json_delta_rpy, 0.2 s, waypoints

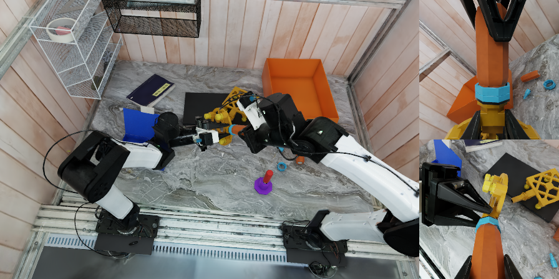R 228 -47 270, 50 49 -71, 67 -74 -4, 30. L 267 7 214, 25 -97 2, -72 -20 -67, 22. Camera -186 33 894, 52 3 -85, 7 -100 1

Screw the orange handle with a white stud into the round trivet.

{"right": {"position": {"x": 0.6, "y": 0.9, "z": 2.8}, "rotation": {"roll": 6.6, "pitch": 5.4, "yaw": -7.4}, "grip": 0.31}, "left": {"position": {"x": -0.9, "y": -0.1, "z": 3.1}, "rotation": {"roll": -0.4, "pitch": 0.0, "yaw": -0.5}, "grip": 0.00}}
